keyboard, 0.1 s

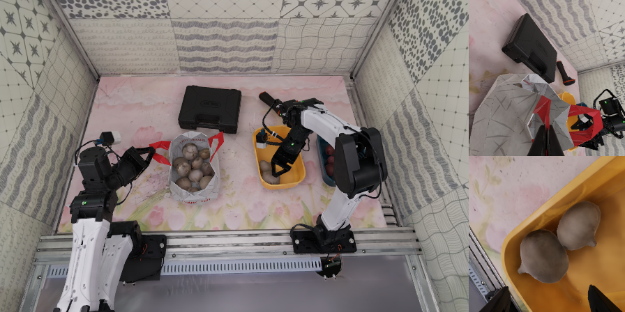R 164 840 424, -28 91 -30, 44 40 80, 73. L -237 709 410, 46 37 81, 57 -82 6, 4. Camera 925, 1 87 49, 100 -1 0

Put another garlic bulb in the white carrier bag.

R> a2 f7 s2 x2 L> x3
